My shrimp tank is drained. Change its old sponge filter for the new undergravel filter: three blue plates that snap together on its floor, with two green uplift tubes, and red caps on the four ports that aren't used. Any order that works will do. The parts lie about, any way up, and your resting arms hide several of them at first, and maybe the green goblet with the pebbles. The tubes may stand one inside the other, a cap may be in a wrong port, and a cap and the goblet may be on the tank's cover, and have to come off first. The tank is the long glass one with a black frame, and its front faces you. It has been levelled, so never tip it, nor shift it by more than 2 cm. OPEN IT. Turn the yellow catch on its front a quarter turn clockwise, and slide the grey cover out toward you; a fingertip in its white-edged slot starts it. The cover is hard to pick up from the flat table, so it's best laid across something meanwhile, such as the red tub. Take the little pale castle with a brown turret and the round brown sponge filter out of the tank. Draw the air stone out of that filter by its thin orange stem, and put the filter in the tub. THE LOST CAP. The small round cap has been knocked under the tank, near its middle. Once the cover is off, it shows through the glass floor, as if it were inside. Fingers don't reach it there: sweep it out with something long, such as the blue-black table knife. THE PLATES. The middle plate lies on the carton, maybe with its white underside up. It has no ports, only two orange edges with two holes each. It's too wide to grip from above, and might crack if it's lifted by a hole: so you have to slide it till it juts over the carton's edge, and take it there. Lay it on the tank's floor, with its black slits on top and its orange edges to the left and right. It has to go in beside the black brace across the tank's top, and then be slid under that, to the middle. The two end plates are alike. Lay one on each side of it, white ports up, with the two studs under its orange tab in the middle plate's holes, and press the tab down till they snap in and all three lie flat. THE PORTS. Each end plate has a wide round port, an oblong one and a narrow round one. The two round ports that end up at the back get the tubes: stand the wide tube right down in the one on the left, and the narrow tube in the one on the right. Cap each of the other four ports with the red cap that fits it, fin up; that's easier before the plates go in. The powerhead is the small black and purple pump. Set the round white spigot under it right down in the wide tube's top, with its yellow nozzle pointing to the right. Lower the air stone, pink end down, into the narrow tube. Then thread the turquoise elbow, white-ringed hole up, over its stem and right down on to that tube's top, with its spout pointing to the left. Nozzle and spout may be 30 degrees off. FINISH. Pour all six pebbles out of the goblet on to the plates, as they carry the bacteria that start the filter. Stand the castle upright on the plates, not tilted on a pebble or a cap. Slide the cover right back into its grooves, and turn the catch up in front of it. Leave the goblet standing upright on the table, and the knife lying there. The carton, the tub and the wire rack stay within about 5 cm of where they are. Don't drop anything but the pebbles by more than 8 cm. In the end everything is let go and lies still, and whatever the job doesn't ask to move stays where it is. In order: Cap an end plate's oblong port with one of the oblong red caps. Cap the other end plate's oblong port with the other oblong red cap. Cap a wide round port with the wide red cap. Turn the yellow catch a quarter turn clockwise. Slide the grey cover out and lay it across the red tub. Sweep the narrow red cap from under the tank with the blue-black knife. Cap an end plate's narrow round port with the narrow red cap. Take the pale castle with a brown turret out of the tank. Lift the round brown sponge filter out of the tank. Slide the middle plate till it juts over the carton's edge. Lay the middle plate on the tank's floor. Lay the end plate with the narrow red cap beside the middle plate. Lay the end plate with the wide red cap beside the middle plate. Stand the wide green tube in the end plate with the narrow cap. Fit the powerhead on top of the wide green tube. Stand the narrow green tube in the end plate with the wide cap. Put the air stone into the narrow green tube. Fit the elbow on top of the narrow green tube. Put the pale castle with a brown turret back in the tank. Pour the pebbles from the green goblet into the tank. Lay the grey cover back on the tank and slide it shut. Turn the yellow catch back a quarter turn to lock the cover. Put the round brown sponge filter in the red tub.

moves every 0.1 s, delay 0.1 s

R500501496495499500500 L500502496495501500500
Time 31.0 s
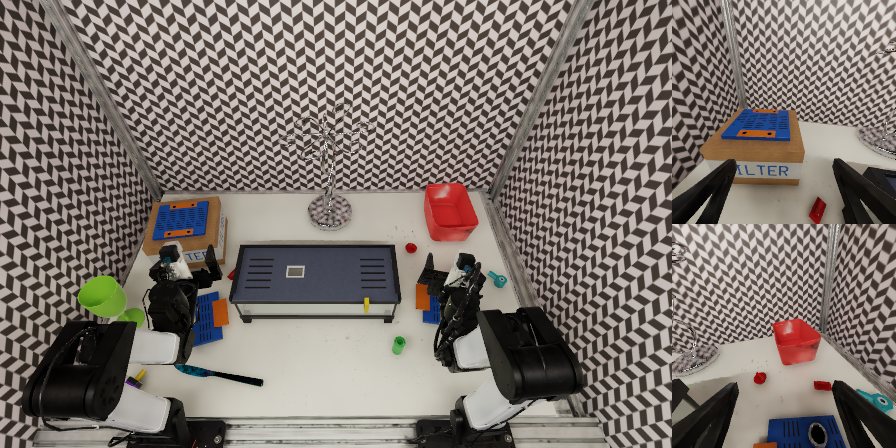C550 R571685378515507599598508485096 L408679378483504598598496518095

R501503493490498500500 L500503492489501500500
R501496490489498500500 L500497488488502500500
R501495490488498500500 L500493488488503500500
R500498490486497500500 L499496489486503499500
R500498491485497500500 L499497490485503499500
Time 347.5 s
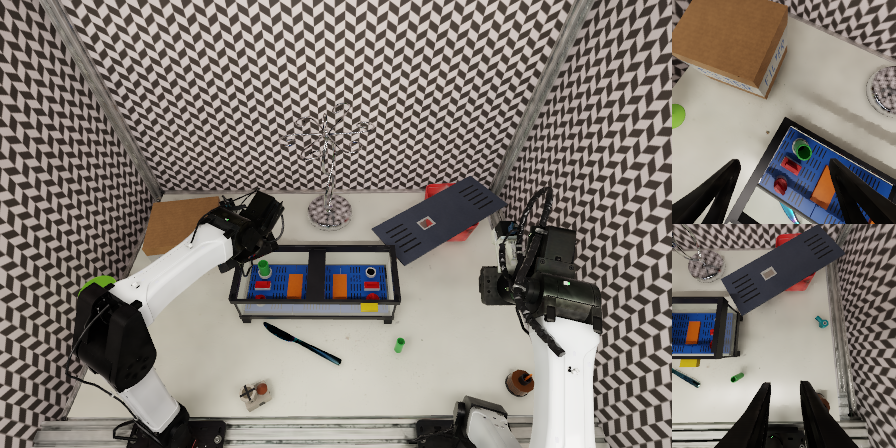C550 R577657345499581558600500501031 L438676377469584544584503554088

L439469461487480494500
L442487450488481493500
L450511438490485493500
L458525434493487493500
L466536434495490493500
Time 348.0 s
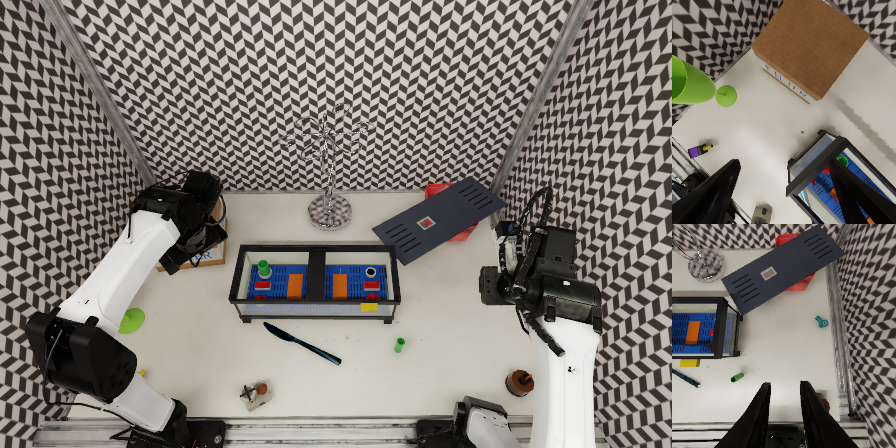C550 R577657345499581558600500501031 L414667363466591525567504574088

L471538440498491493500
L472539445500492493500
L472539447500493493500
L471539448500495494500
L472539448500496494500
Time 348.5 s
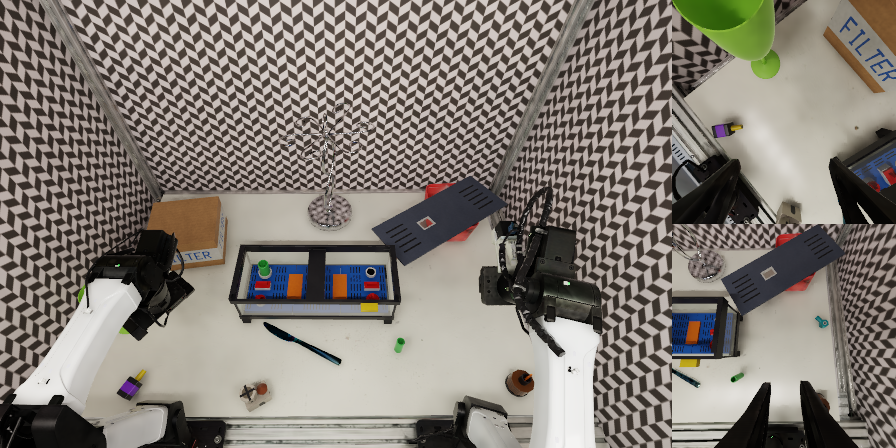C550 R577657345499581558600500501031 L399684335470594515555504584088

L472539449500497495500
L472538450500499495500
L473536456500499496500
L475534462500500497500
L484533480500503497500
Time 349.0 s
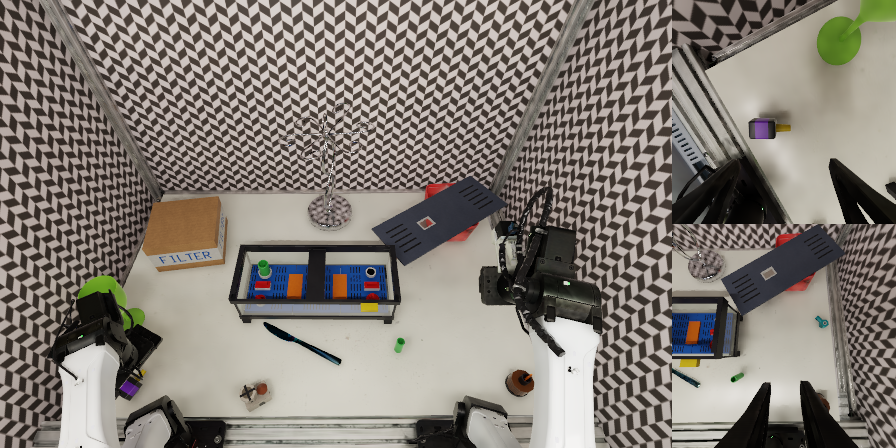C550 R577657345499581558600500501031 L386700310474596509539502592088

L490533494500505498500
L495522505501507499500
L496511508502505500500
L495502508503503501500
L497501505503502501500
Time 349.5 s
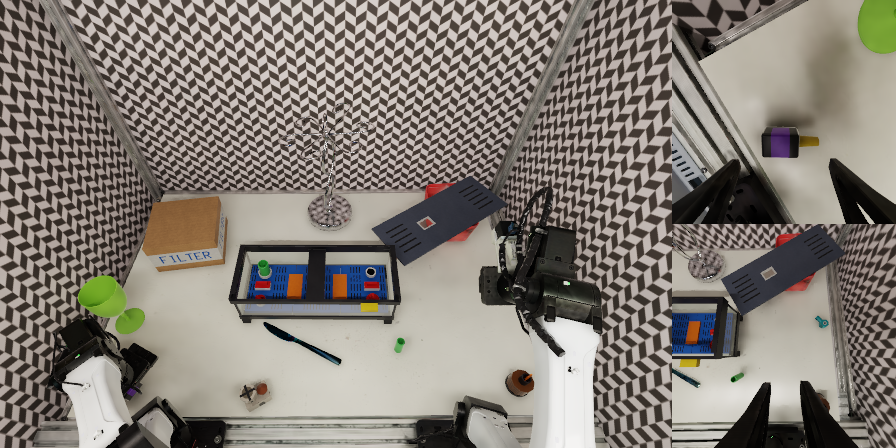C550 R577657345499581558600500501031 L383709306477597508541502591088

L499502503
L500502502
L501502501
hold
hold
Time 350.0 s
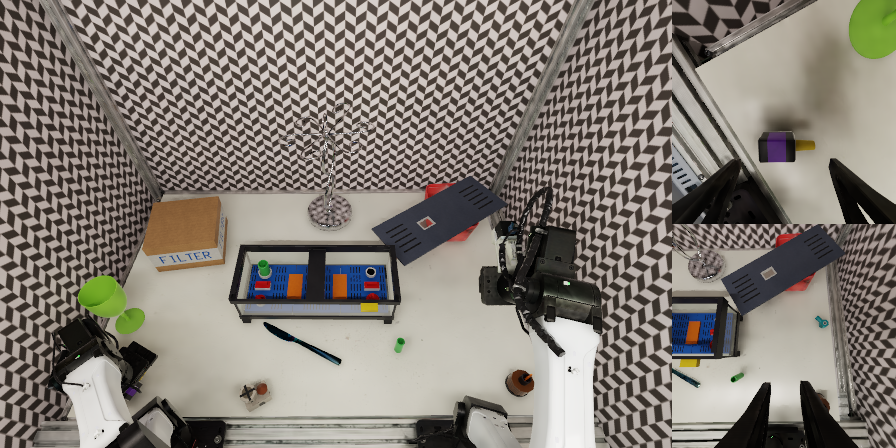C550 R577657345499581558600500501031 L383709307477597510542501591088

hold
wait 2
L498506503
L496511505501499501500
L494513507
L493511508
